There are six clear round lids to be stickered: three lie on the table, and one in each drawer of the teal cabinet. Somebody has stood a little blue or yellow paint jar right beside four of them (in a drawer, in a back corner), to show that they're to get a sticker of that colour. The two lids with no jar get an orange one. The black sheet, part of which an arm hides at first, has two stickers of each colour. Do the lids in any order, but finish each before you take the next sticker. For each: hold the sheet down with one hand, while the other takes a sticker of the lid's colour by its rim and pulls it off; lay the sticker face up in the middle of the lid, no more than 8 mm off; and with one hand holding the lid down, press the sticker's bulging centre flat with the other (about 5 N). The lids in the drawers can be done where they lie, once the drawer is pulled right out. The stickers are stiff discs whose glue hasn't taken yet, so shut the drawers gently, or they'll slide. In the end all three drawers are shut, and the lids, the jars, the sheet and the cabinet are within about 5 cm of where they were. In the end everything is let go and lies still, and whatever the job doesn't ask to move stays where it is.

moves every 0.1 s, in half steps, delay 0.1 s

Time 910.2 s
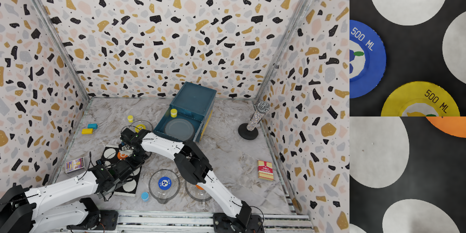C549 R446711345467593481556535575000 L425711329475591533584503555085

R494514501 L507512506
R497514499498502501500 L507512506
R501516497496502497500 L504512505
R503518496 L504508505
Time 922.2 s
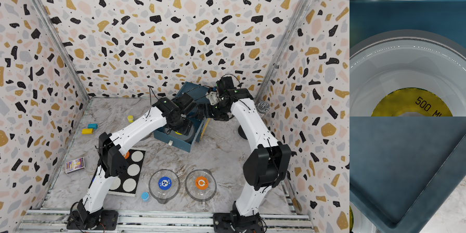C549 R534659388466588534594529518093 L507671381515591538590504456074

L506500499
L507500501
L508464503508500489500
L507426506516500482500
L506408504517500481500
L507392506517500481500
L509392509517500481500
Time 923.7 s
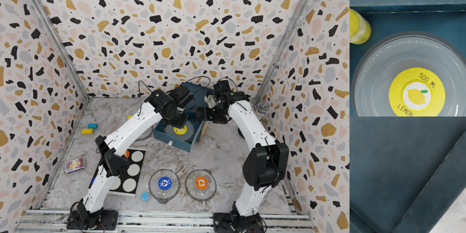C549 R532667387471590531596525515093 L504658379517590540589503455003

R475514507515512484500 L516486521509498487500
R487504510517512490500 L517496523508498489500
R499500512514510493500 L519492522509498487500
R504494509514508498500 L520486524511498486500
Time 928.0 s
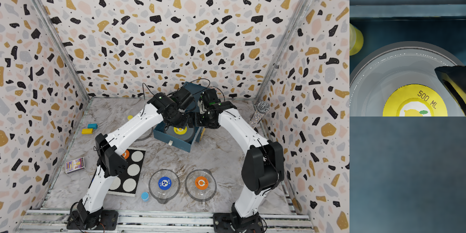C549 R527673389477589540597520512093 L506663382519589541590502456000

R505510491496500495500 L502536499493500508500
R506510493 L504538500494500507500
R506510493 L503530501
R506508493 L501530502
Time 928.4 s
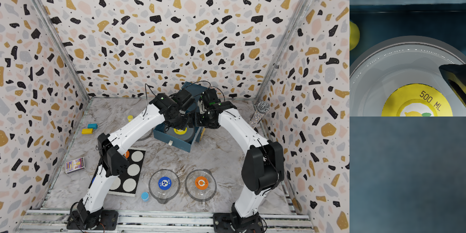C549 R527673389477589540597520512093 L506666382516591539590503456000

R506508493 L504528503
R506508493 L505516506
R506508493 L505506506
R505508491 L501510502
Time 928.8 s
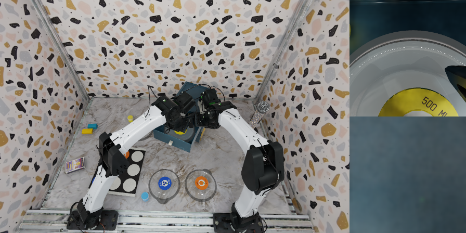C549 R527673389477589540597520512093 L506670382515591538590504456000

R505510491 L498514496498500501500
R505510491 L496520495495500504500
R505510491 L493526494492500506500
R505508491 L491532491491500509500
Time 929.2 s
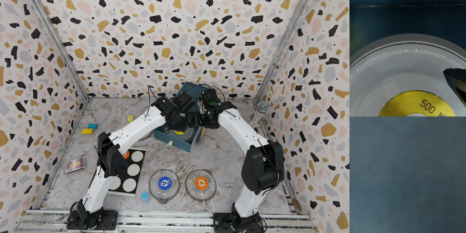C549 R527673389477589540597520512093 L506670382516591539590503456000

R505510491 L493532490491500509500
R506510493 L492532488491502509500
R506508493 L493532490491500509500
R505508491 L493532490491500509500
R505510491 L493532490491500509500
R505510491 L491532491491500509500
R506508493 L491530491490500507500
R505508491 L492530493492500506500
R505508491 L494528492493500508500
R506508493 L498494501502500499500
R506508493 L502462510510498493500
R499486507507500501500 L501434513516498488500
R494462520516500506500 L503410512521498484500
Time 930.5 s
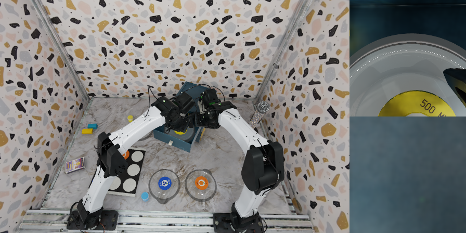C549 R527673389477589540597520512093 L506670382516591539590503456000

R497430521523502507500 L505404511525498477500
R498402519530502508500 L504400509527498474500
R503370521535506508500 L501376497537496465500
R504340522540508510500 L500350491545496455500
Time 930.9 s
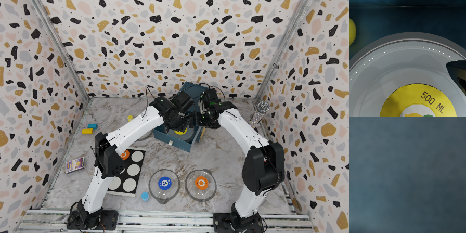C549 R528672389479588542598518511093 L505667381518590540590502456000

R510314535546516509500 L499322470558492440500
R519308540547524507500 L504300452568492428500
R535332565547538500500 L501314422572490422500
R550358587546548494500 L500332405572488418500
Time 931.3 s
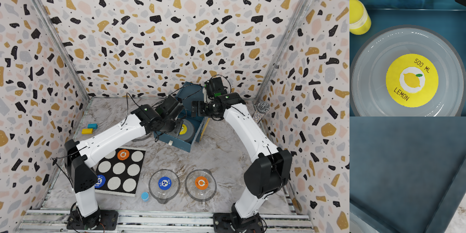C549 R531651394484580557599515506093 L502654370532578554589495455000

R559404607541552489460 L496384402565484421500
R562442617535554486460 L497418409556482423500
R563464614533552487469 L505464436548480429500
R558460614538550487489 L510496456544478433500
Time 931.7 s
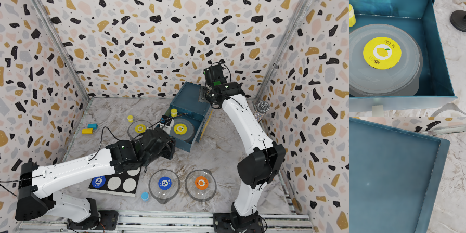C549 R538642408507572569599505485052 L500651349549553569586485451000

R552460593540546490495 L518516487537480438500
R546460578539540493500 L526520503534482440500
R535464556536532496500 L531500519531484443500
R525466544532526498500 L535490523526486448500
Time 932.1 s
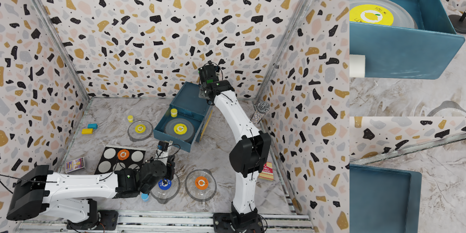C549 R545646419528566569594495466044 L500670342552539576586481452000

R516466534528518502500 L532462520523490454500
R509472529524514504500 L526446517520494458500
R506474526520508506500 L518432514518494463500
R500474524519506507500 L511434510515496471500
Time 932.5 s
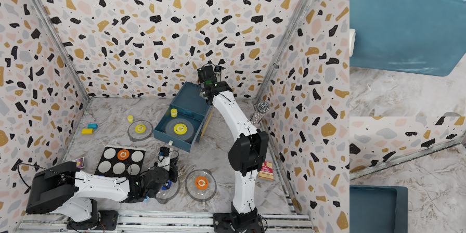C549 R548646421537561570591494458044 L504676344553530580585476453000

R499470522519504507500 L506440508513496476500
R498468523519502509500 L503446507510496480500
R498468523519502509500 L503452505509496482500
R497468521518502509500 L503454505508496485500
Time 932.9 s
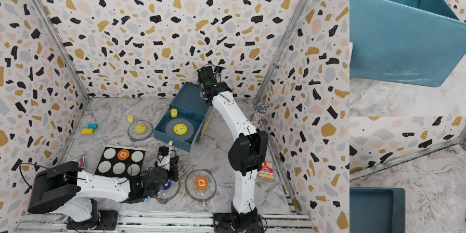C549 R549647421538560570590493457044 L505674345554525581584472453000

R495470518515502508500 L503458505507496486500
R495474513511500506500 L502464504506498489500
R496478511509500505500 L503470501504498489500
R497484508506500504500 L503476501503500492500
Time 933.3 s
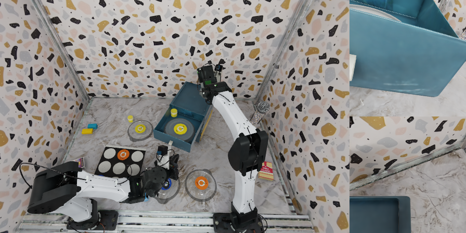C549 R548645423537558573590498456044 L504671345553521582584471454000

R497490504 L503482501
L504490500
R500504500 L504494500
R499506498
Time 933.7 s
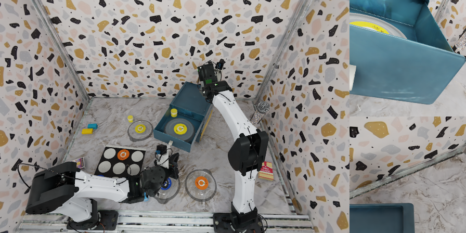C549 R548642424537556574589500455044 L505668346553518583583469453000

R499506498
R499504498
R499504498 L500504500
R499504498 L502504499
R499504498 L500504500
R499504498 L500504500
L499504498
L501504497
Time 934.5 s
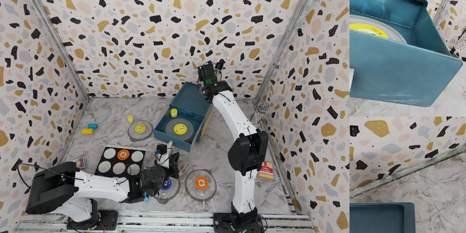C549 R548643424536556574590500456044 L505668346553518583583468453000

L499504498
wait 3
R502510499 L500502500
R502520499 L501502502
R502534499497498499500 L503504505
R501536497497498499500 L504506509
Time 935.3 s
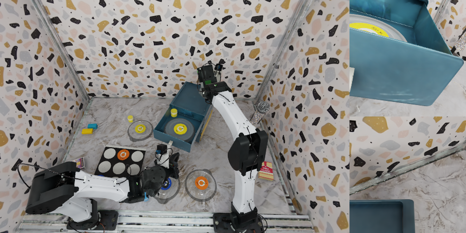C549 R548647423537559572590498456044 L505668346553519583583469453000

R502528499 L508508512499500503500
R502520499504500500500 L510508513
R502512499 L511512519
R502500499507500501500 L510518522498500505500
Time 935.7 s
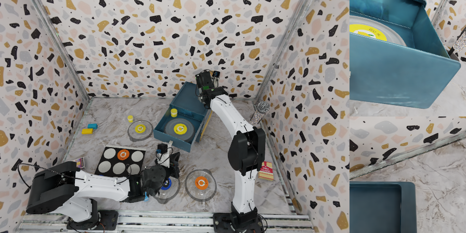C549 R548655423537561570590495456044 L506668346554518582582468453000

R504496498507500501500 L510520522499500507500
R504502494 L512516521498502505500
R503504492 L512516516
R503508492 L511516515498502505500
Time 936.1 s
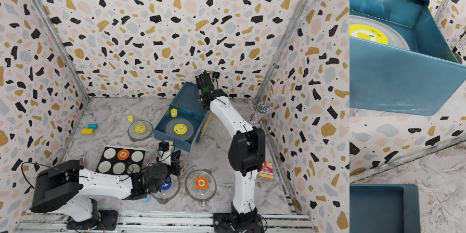C549 R547656424537559572590498456044 L507669349554519582583469453000

R504512489 L510518511499500507500
R503516488496498500500 L508516512
R503516488495498498500 L505516511
R503516488493498499500 L502516510
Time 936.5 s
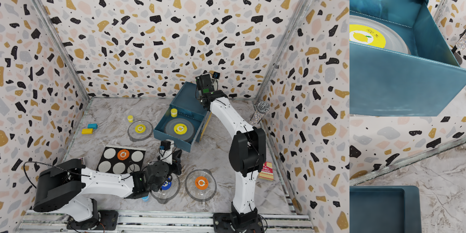C549 R547656424537557573590499456044 L508669350554520582583469453000

R505516487493498499469 L502514508
R505516487493498499469 L502514508
R506516484492500497483 L503512505
R498516486493496499500 L502506504
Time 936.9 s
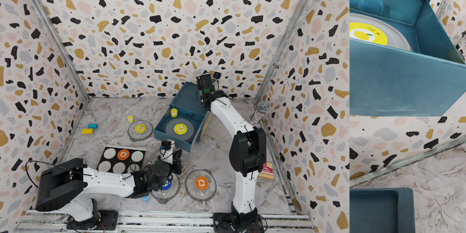C549 R549656424538557573589499455014 L508671350553521582583471453000

R499514487493496499500
R499516487493496499500
R499514487493498499486
R499512489493498499486
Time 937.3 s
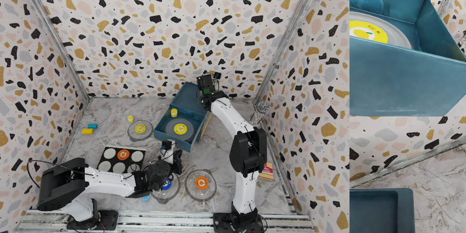C549 R549656424537556574590499455014 L508671351553522582584471453000

R501512488493500499487
R501512488493500499490
R501512488493500499490
R501512488493500499490
R500512491493500499490
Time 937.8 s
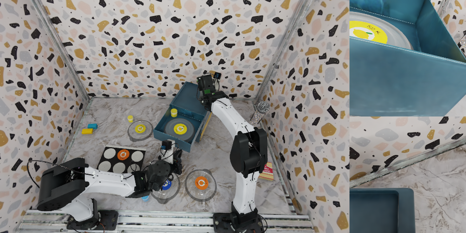C549 R549656424537557574590499456014 L508671351553522582584471453000

R502512490493500499490
R502512490493500499490
R500512491493500499490
R500512491493500499490
R500512491493500499490
R500512491493500499490
R499512494 L502500504
R499512498497500499490 L504500509
R499512498 L507500514
R499512498 L509500518502500499500
R499512498 L511500524
R499512498 L515498526
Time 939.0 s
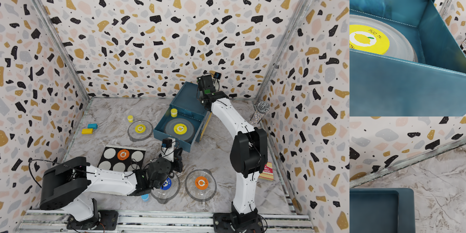C549 R549656424537556574590499456014 L509671354552522582584472454000

R499512498 L521492539502502495500
R499512498 L525492548504500494500
R499512498 L532490563506500493500
R499512498 L535490570506502493500
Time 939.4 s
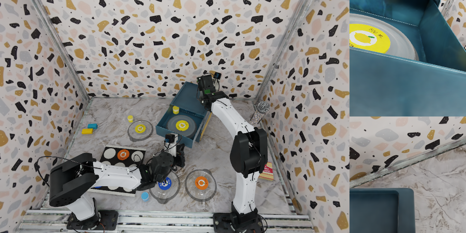C549 R549656424537556574590499456014 L512671361552521583584471454000

R499512498 L537490578506502493500
R499512498 L537488580506502495500
R499512498 L539490579506502495500
R499512498 L539490579506502495500
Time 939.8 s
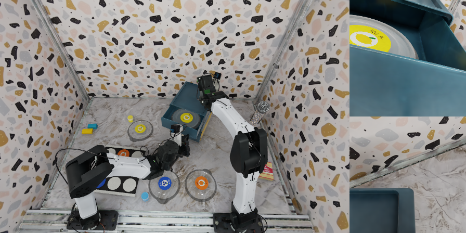C549 R549656424537556574590499456014 L517671373552520583584470454000

R499512498 L537492573506502495500
R499512498 L534492568506502495500
R499512498 L529494557505502497500
R499512498 L523496549
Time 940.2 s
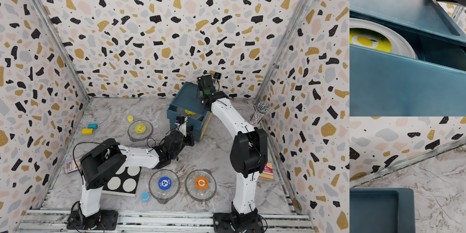C549 R549656424537556574590499456014 L523671386552517584583470454000

R498512496 L518496538
R496512497495498498490 L513496533503502496500
R490516494493496499490 L509496529503500496500
R483520488489494501490 L506494528
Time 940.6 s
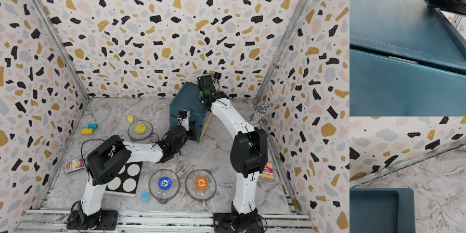C549 R549656424537556574590499456014 L526670392553515583583470453000

R474526483487490500490 L500490524505496496500
R465532477483488501490 L495486527506496495500
R459536473481486502490 L494482529506494493500
R452540469477482502490 L491480533507494492500
R451544466475482503490 L491478533507494492500
R448546465474482501490 L492478535509494491500
R448548465474482501490 L492478535509492491500
R447548463472480502490 L490476536509492491500
R448548465472480502490 L490476536509494491500
R448548465472482502490 L492476535509494491500
R448548465472482502490 L492476535509494491500
R450548464472482502490 L490476536509492491500
R447548463472480502490 L490476536509492491500
R448548465472482502490 L490476536509492491500
R448548465472482502490 L492476535509494491500
R448548465472480502490 L492478535509494491500
R466536474480488500490 L494484525506496493500
R482524484487494500490 L496492515503496496500
R489518492491496500490 L497494508504498498500
R499510498496500500490 L499496503
R502508499497500499490 L499492503
R503506501499502498490 L502486504505498496500
R503508501 L496490497
R503508501 L491492491506498499500
R501508502 L472504469509498509536
R501508502 L451514448510496517536
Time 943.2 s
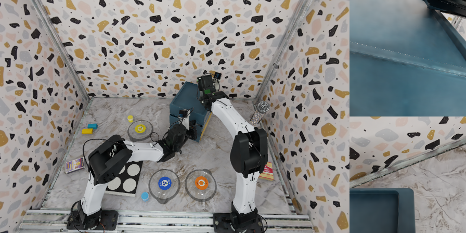C549 R549656424537556574590499456014 L526671392553515584583471453006

R501508502 L428528437512492530523
R501508502 L415534441515490537500
R501508502 L422526452517490536500
R501508502 L431518462518492534500
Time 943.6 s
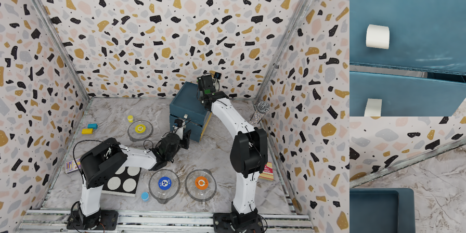C549 R549656424537556574590499456014 L513681383547524585588490454036

R501508502 L451504475516492524500
R501508502 L462494480514494516500
R501508502 L478482486512496507500
R501508502 L488478488510498502500
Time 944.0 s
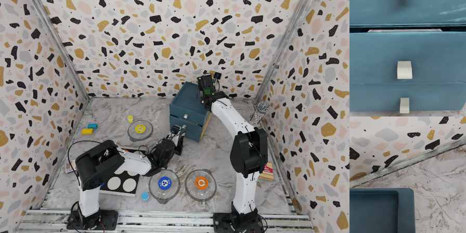C549 R549656424537556574590499456014 L507686381541526587590504456036

R501508502 L493474490509498496500
R501508502 L495474489506498495500
R501508502 L495476489506498495500
R501508502 L495478489505498496500
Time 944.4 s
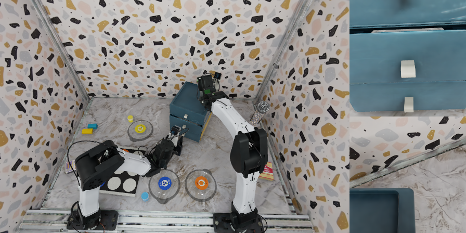C549 R549656424537556574590499456014 L506685381541525588590505456036

R501508502 L497480493505500496500
R501508502 L498486496
R501508502 L497496499
R501508502
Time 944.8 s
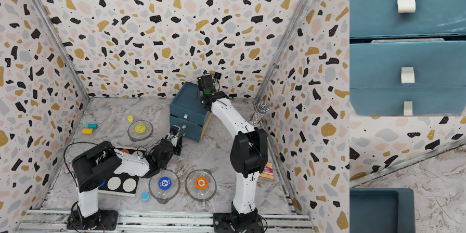C549 R549656424537556574590499456014 L506682379541522588590504457036

R501508502
R501508502
R501508502
R501508502 L503504507
R501508502 L507504514
R501508502 L514506531
R501508502 L526510541
R501508502 L530516554
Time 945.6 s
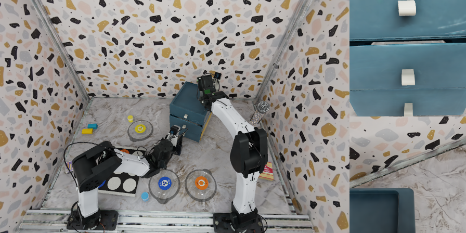C549 R549656424537556574590499456014 L507680382541520589590504457036

R501508502 L529530557495502504500
R501508502 L526534552494504507500
R501508502 L526532545494504507500
R501508502 L522530534494504507500
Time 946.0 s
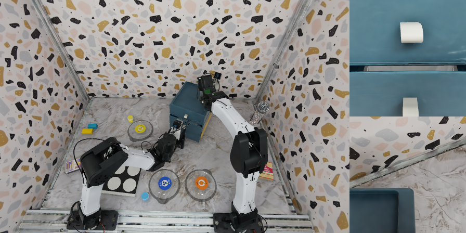C549 R549656424537556574590499456014 L510680389540519589591503458036

R501508502 L519530526492504506500
R501508502 L516532519492504506500
R501508502 L511532515492504506500
R501508502 L508534512494504505500
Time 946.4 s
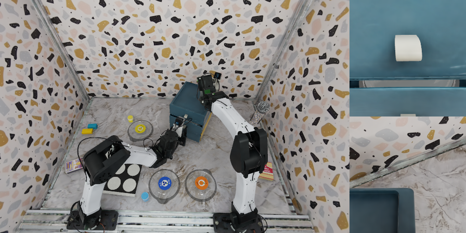C549 R549656424537556574590499456014 L512680392541520589591503458036

R501508502 L507534510494504505500
R501508502 L507534510494504505500
R501508502 L507532510494502505500
R501508502 L506528508495502504464
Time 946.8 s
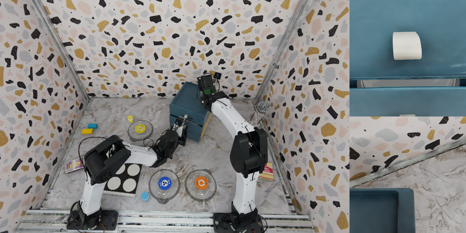C549 R549656424537556574590499456014 L512682392541521589590504457036

R501508502 L504516505497502504464
R501508502 L503504501498502501486
R501508502 L503502501498502501487
R501508502 L503502501498500501487
R501508502 L501502502498500501487
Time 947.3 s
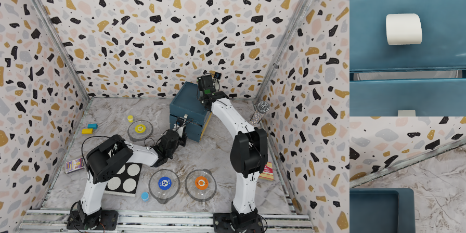C549 R549656424537556574590500456014 L513684393541523588590504457014

R501508502 L500502500
R501508502
R501508502
R501508502
R501508502
R501508502
R501508502
R501508502
R501508502
R501508502
R501506502
R501508502
R501508502
R501506502
R501506502
R501506502
R501506502
R501506502
R501506502
R501506502
R501506502
R501506502
R501504502 L496502491
R504504503 L490504483
R504504503 L479504461
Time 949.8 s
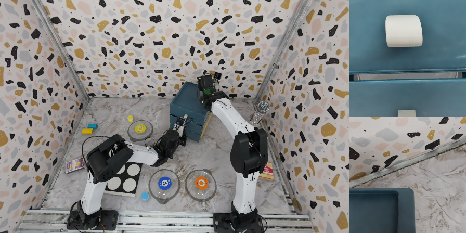C549 R549656424537556574590500456014 L513684393541523588590504457014

R504504503 L470504441
R504504503 L462502425
R504504503 L458502420
R504504503 L456502415
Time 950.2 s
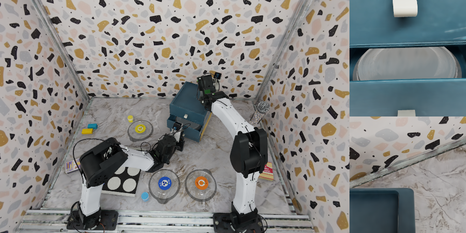C549 R549656424537556574590500456014 L508684383542524588590504456014

R504504503 L454500416
R502504504 L455500417
R504504503 L454498422
R504504503 L458498429504496500490
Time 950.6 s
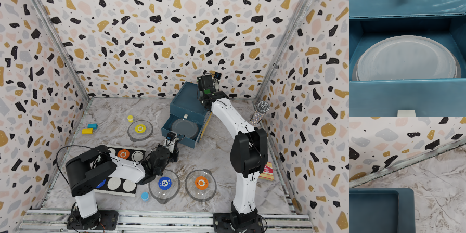C549 R549656424537556574590500456014 L502684371542524587590504456014

R502504504 L460498435504496500490
R504504503 L465496444504496500490
R504504503 L468496451504496500490
R502504504 L472496460504496500490
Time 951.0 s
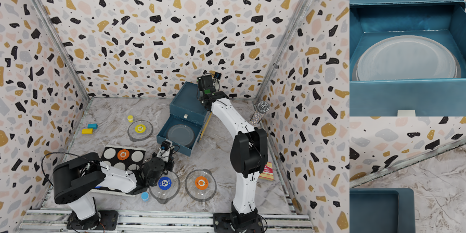C549 R549656424537556574590500456014 L497684359542524587589504455014

R504504503 L476496467504496500490
R504504503 L480496476504496500490
R502504504 L483494483504496500490
R502504504 L486494489504496500490
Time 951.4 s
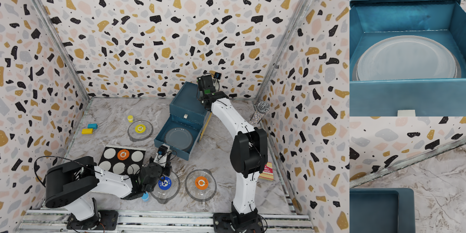C549 R549656424537556574590499456014 L495684356542524587589504455014

R504504503 L487496486
R504504503 L487496486
R504504503 L488496488
R502504504 L488496488
R504504505 L488496488
R504504505 L488496488
R504504505 L488496488
R502504504 L488494488
R502504504 L488496488
R503496501502500499490 L495502498503498501490
R504488498 L502510508499500503490
R503482496504500500490 L503510505499500503527
R504478494 L502508504499500503527
R504478494505500502531 L502504499501500502521
R504478494504500500531 L501484502506496493500
